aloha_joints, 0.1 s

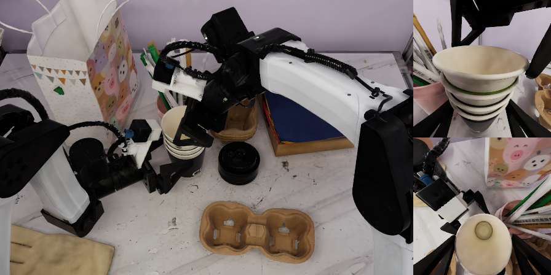R joints 32 113 99 -47 -28 -40, 361 21 166, 10 62 -78, 98 -18 -1, 92. L joints -24 123 32 85 34 3, 351 41 88, 53 -85 -7, -85 -53 2, 78. Camera -104 -30 722, 61 2 -79, 2 -100 -1
[-0.415, 2.147, 0.550, 1.492, 0.593, 0.045, 0.83, 0.551, 1.981, 1.721, -0.826, -0.494, -0.698, 0.99]

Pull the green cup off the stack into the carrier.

[-0.415, 2.147, 0.550, 1.492, 0.593, 0.045, 0.80, 0.550, 1.981, 1.722, -0.825, -0.494, -0.699, 0.94]
